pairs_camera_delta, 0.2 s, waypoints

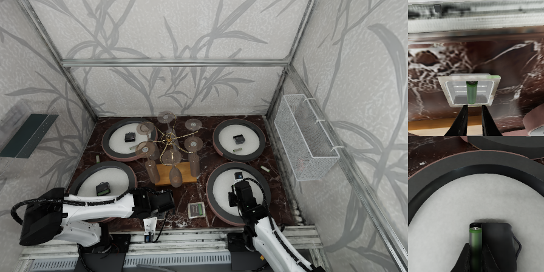R 151 264 892, -10 -9 99, 99 -8 9, 14. L -215 331 830, -5 37 93, -100 -4 -4, 17. Camera 904, 1 -63 -78

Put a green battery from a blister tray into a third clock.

R: position x=+0 y=+0 z=+0 rotation rx=-0.1 ry=+0.0 rz=+0.0 grip=-14 | L: position x=+6 y=-3 z=+1 rotation rx=+0.0 ry=+1.8 rz=-0.8 grip=-1
